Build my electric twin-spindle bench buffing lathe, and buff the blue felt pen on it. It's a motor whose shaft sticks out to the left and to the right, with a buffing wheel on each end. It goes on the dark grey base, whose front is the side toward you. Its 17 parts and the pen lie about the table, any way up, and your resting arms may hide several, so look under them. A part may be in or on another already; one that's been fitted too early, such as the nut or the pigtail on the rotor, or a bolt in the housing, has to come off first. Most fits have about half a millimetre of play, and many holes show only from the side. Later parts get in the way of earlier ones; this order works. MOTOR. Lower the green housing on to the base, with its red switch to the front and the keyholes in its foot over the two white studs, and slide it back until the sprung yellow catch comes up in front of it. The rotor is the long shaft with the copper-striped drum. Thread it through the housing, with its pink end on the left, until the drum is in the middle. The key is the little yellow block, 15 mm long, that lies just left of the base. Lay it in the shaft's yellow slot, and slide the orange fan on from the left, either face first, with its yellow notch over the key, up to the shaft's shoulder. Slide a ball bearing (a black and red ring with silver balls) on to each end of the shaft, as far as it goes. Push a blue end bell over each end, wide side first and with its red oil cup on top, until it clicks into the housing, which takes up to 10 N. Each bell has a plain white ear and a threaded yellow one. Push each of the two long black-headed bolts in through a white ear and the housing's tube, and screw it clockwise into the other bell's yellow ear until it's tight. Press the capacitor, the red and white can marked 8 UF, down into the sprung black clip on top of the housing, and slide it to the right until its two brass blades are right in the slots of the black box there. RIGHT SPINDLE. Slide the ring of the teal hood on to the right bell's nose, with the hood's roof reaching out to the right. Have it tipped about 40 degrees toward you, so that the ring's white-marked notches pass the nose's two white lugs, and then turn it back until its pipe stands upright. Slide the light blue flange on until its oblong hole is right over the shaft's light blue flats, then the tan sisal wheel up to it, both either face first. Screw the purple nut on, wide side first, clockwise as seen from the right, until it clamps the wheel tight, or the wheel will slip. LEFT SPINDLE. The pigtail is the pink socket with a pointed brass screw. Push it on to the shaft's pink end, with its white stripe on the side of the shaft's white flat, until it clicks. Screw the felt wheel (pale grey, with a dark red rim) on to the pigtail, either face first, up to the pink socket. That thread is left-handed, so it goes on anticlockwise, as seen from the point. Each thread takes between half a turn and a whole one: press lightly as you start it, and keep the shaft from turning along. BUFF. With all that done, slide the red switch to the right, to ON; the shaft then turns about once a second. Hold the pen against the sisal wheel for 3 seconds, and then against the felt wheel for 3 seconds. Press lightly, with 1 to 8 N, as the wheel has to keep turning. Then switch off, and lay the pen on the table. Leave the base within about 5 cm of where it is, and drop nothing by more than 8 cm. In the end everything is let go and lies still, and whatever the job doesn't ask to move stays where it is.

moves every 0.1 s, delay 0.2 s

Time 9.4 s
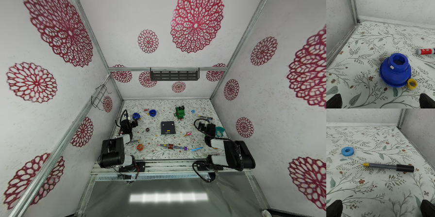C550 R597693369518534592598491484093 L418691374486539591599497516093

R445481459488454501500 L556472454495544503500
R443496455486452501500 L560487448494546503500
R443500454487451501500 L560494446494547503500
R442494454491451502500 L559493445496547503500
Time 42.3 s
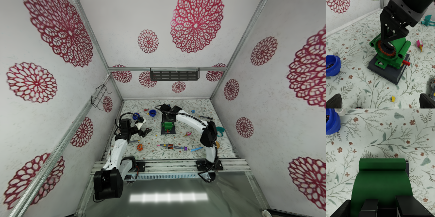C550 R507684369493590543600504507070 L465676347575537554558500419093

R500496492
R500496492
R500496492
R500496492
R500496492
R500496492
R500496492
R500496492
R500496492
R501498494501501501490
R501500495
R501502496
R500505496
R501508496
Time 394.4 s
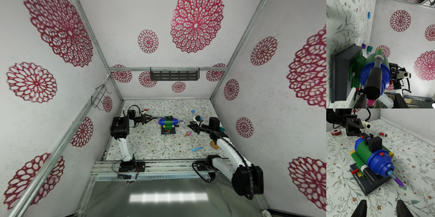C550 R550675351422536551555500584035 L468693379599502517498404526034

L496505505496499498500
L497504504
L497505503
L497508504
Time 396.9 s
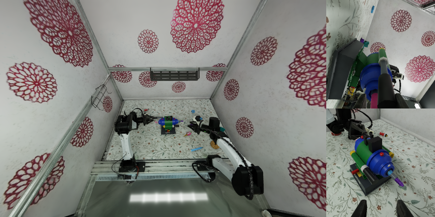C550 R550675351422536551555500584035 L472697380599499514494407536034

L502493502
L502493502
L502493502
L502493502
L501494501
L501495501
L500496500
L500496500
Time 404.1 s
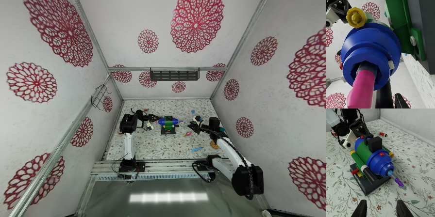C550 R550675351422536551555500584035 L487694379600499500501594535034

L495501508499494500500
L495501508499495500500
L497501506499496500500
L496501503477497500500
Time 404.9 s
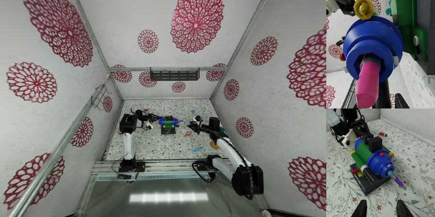C550 R550675351422536551555500584035 L484695381600499505500600506034

L495500496421500496500
L498499496420501496500
L499497497420501496500
L500496497421501496500
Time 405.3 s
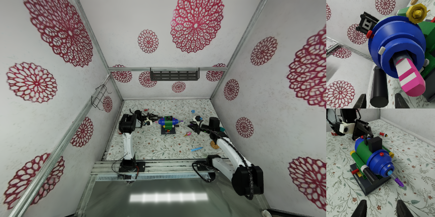C550 R550675351422536551555500584035 L482696381600500507504577437034

L500496497421501496500
L500495497421501495500
L500493497422501495500
L500493497423501495500
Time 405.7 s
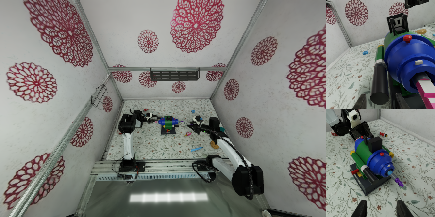C550 R550675351422536551555500584035 L482697381600500507507509401034

L500495497424501496500
L501495497424502496500
L502495497424502496500
L505493497424502496500
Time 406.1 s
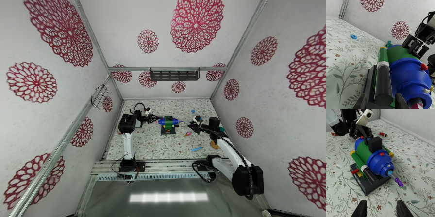C550 R550675351422536551555500584035 L482697381600500507505437423034

L507493497424503496500
L509493497424503496500
L510493498425503496500
L509493498448502497500
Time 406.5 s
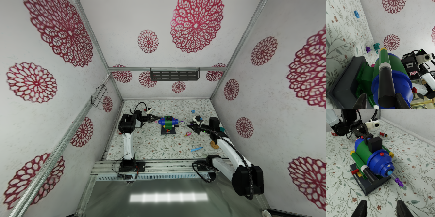C550 R550675351422536551555500584035 L482697381600500507500401490034

L507493499470502498500
L505494499488502499500
L504495499497502500500
L504495499
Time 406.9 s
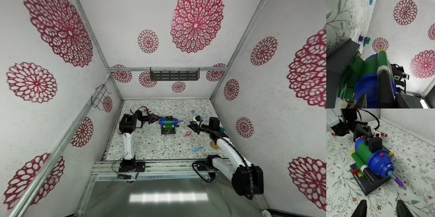C550 R550675351422536551555500584035 L484696381600499506497407536034

L504495499503501500500
L503494500504501500500
L502494500505501500500
L501494500504501500500
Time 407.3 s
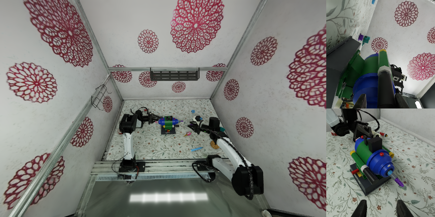C550 R550675351422536551555500584035 L485696381600500505498408538034

L500495500504500500500
L500496499
L500496499
L500496499
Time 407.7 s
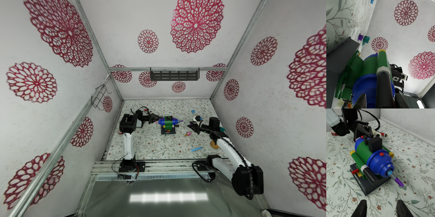C550 R550675351422536551555500584035 L485696381600500505498407536034

L500496499
L500497499
hold
hold
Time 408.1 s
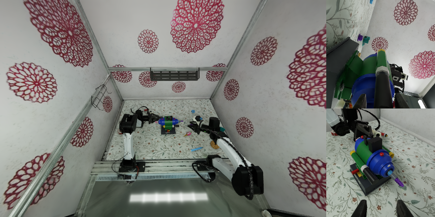C550 R550675351422536551555500584035 L485695381600499505498406534034

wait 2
L500501499499500500495
L500501499499500500495
L500501499499500500490
L500501499499500500490
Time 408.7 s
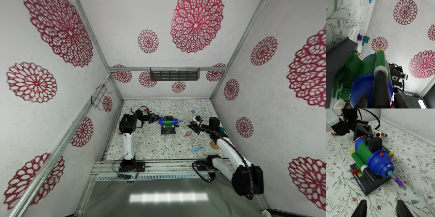C550 R550675351422536551555500584035 L485695381600499505498406534030

L500501499499500500490
L500501499499500500490
L500500500499500500490
L500500500499500500495
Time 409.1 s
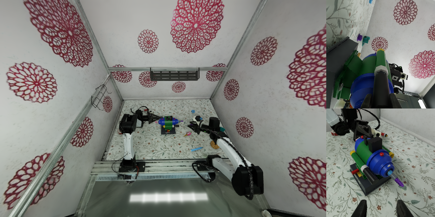C550 R550675351422536551555500584035 L485695381600499505498406534021

L500500500499501500495
L500500500500501500495
L500500500500500500505
hold
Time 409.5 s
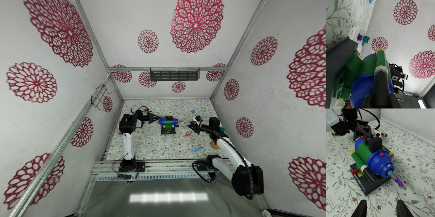C550 R550675351422536551555500584035 L485695381600499505498406534021

hold
L502500500522501500500
L503500500544501501500
L504500500563500502500
L504501500575500502500
L504501500580500503500
L504500501583500503500
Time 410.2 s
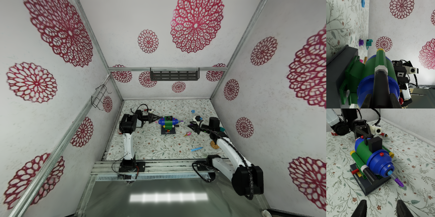C550 R550675351422536551555500584035 L485695381600499505500400493021

L504500501584500503500
L504500500583500503500
L504500501582500502500
L504500501582500502500
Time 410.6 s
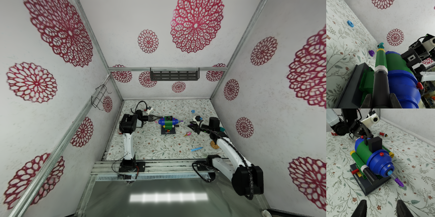C550 R550675351422536551555500584035 L485695381600500505503434425021

L504500500583500503500
L504500500585500503500
L504500500586500503500
L504500500584500503500
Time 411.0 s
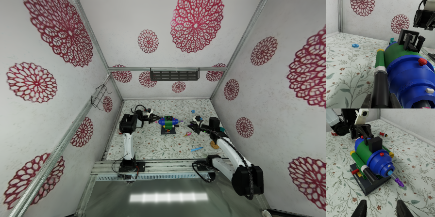C550 R550675351422536551555500584035 L485695381600500505505503400021

L504500500584500503500
L504500500583500503500
L504500500583500503500
L504500500582500503500
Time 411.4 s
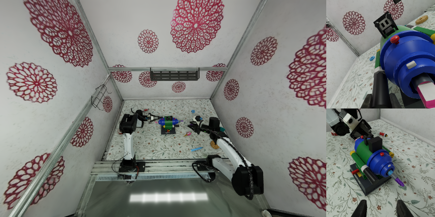C550 R550675351422536551555500584035 L486695381600500505504573431021

L504500500582500503500
L504500500581500503500
L504500500559501502500
L503500500537501501500
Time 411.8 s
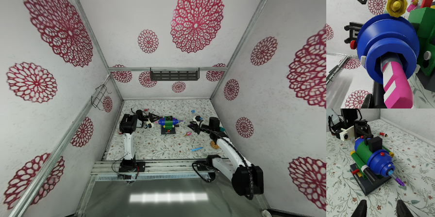C550 R550675351422536551555500584035 L486695381600500506500600502021

L503500500520501500500
L503500500511501500500
L503500500507501500500
L503501500505501500500
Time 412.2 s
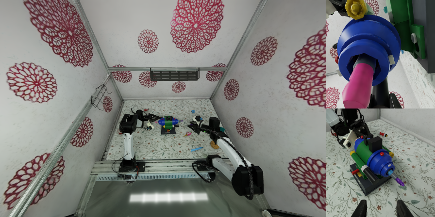C550 R550675351422536551555500584035 L486695381600500506499596529021

L503501500503501500500
L503501500
L503500500
L503501501
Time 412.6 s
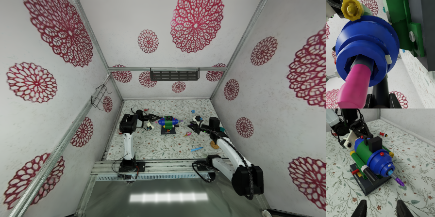C550 R550675351422536551555500584035 L486695381600500506498594533020

L502500501
L502500500
L502500500
hold
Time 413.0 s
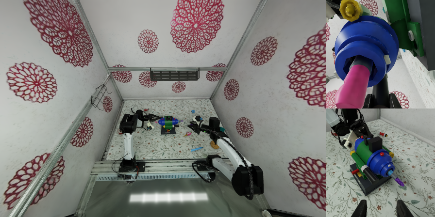C550 R550675351422536551555500584035 L486695381600500505499594534020

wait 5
L501501499499500500515
L501501499499500500515
L499501499499500500510
L490503503497497500500
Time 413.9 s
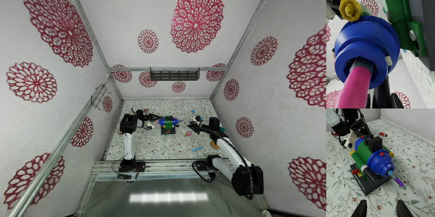C550 R550675351422536551555500584035 L489694380600499502500593536034

L487503505497496500500
L489503504498497500500
L495504501
L499504499
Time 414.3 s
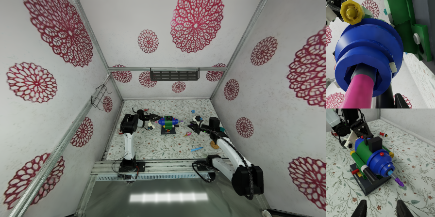C550 R550675351422536551555500584035 L487694381600499504499594535034

L497504498476500500500
L493504498454501499500
L491504498436501498500
L490502498427501498500
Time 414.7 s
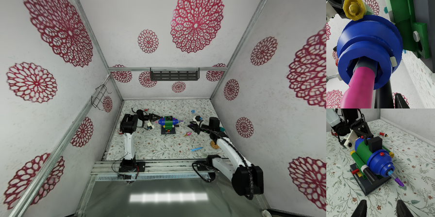C550 R550675351422536551555500584035 L487694381600500504500598521034

L493502498423501497500
L495502497421501497500
L498502497420501497500
L499503498420501497500
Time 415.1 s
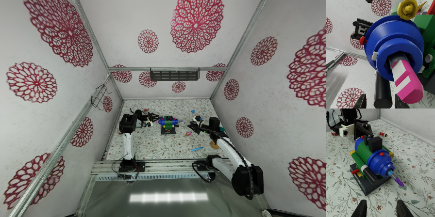C550 R550675351422536551555500584035 L484694381600499505503588453034

L499502498420501497500
L499502499421501497500
L499502499443501498500
L499501499465500499500
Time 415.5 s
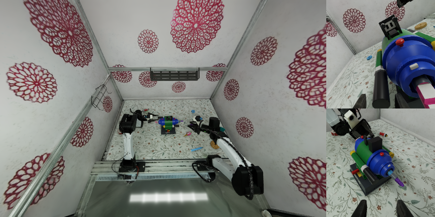C550 R550675351422536551555500584035 L484695381600499505505530405034

L499501499483500500500
L499502499491500500500
L499500499496500500500
hold
